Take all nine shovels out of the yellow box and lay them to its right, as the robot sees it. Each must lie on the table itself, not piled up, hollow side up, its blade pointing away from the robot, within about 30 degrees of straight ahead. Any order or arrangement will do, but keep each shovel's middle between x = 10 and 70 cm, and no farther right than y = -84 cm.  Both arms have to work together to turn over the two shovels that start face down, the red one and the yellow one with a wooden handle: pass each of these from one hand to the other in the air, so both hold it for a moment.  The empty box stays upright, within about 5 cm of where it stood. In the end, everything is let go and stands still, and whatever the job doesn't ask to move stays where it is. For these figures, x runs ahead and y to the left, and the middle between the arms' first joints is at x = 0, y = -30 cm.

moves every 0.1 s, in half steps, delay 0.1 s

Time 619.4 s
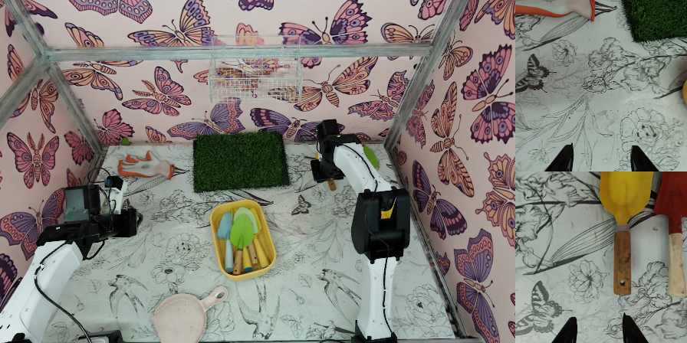C551 R557699399511594531598484512035 L415681357515576564599487493045

R388468371491502508500
R393472374493504507500
R394470376494504509500
R397468377494506509500
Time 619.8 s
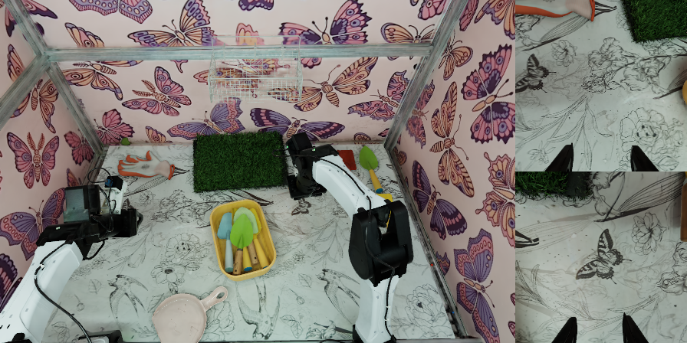C551 R537696380507596527598489517035 L415681357515576564599486493045

R398468378494506509500
R400474374493506507500
R408484379493506507500
R414492382493508504500
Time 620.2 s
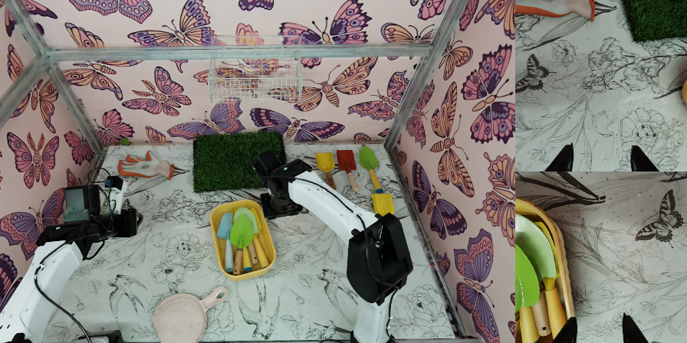C551 R514693360501597523598494521035 L415681357515576564599486493045

R430500398493510504500
R440502410495510503500
R457504428498510504500
R465504439498510501500
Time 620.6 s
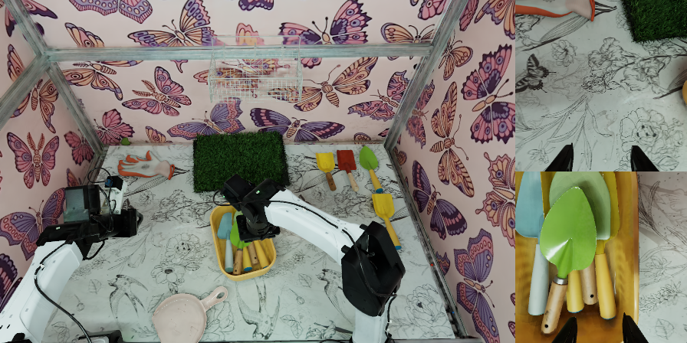C551 R502695347499598521598496521035 L415681357515576564599486493045

R477502455498508501500
R485500469501508502500
R498500482500506500500
R504500488
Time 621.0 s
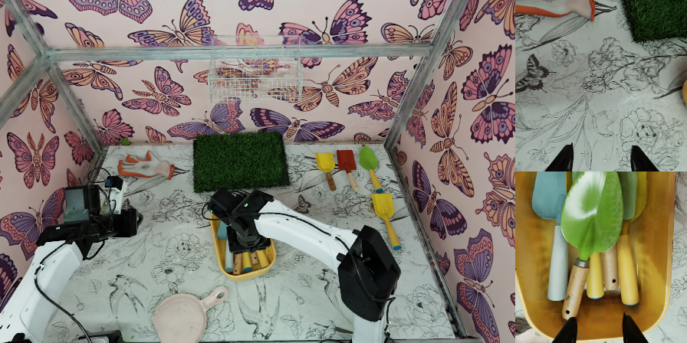C551 R497696340498598520598498519035 L415681357515576564599486493045

R506498491
R506498491
R506498491
R507498493
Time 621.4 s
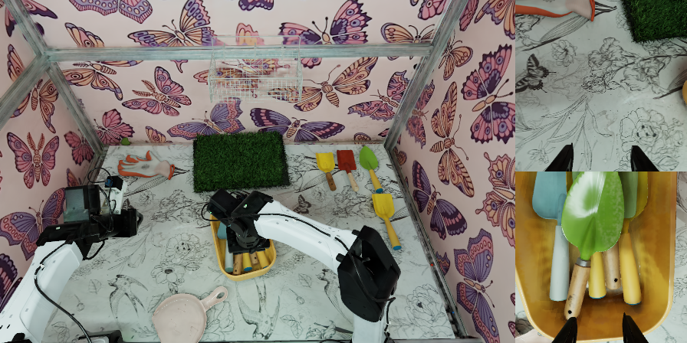C551 R496697340498598520598498518035 L415681357515576564599486493045

R507496496
R505494497
R505494497
R503494498
